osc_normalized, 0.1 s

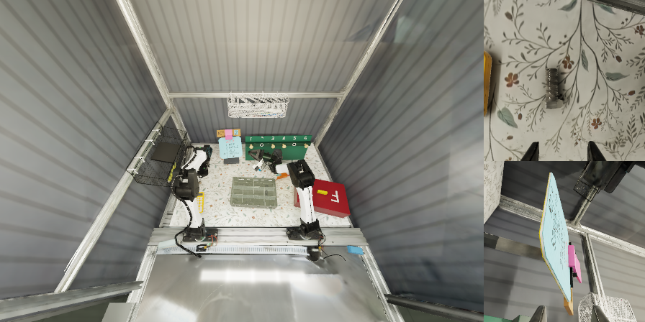R 478 -4 181, 26 96 13, -43 -1 90, 31. L 360 346 95, -3 40 -92, 98 21 6, 36. Camera -147 49 897, 61 1 -79, -1 -100 -2

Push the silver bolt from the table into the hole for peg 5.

[0.000, 0.000, 0.000, 0.000, 0.000, 0.000, 0.33, -0.002, 0.001, -0.003, -0.002, 0.004, 0.004, 0.27]
